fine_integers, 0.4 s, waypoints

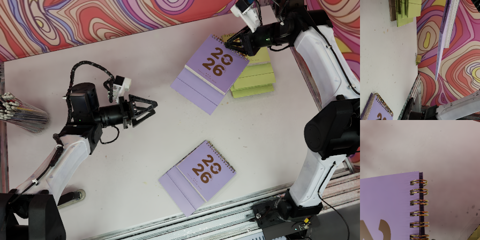R 518 -254 181, 42 65 -64, 60 -72 -35, 14. L 384 28 148, 1 -98 -21, -1 -21 98, 60. Camera 142 4 790, 28 -7 -96, -25 -97 0
51810,-25438,18097,-23319,-6347,-8445,1417,38430,2751,14823,17852,-29,197,5971

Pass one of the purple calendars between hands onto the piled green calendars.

50432,-24926,15795,-22588,-6369,-7347,0,40364,802,14663,16417,105,261,6024
